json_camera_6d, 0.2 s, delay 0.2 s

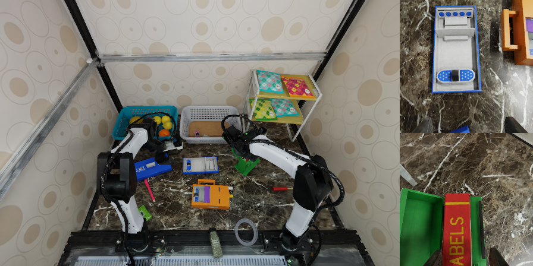R 260 81 860, 52 9 85, 69 55 -48, 45. L -125 119 869, 63 50 59, 1 76 -65, 65. Camera 875, 0 -64 -77
{"right": {"position": [0.260, 0.081, 0.860], "rotation": [0.506, -0.833, -0.227, 0.685, 0.547, -0.481], "gripper": 0.045}, "left": {"position": [-0.125, 0.119, 0.869], "rotation": [0.773, -0.419, -0.476, 0.010, 0.759, -0.651], "gripper": 0.065}}

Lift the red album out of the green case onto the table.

{"right": {"position": [0.261, 0.081, 0.881], "rotation": [0.512, -0.829, -0.225, 0.699, 0.554, -0.452], "gripper": 0.046}, "left": {"position": [-0.125, 0.119, 0.869], "rotation": [0.772, -0.420, -0.477, 0.010, 0.759, -0.651], "gripper": 0.066}}
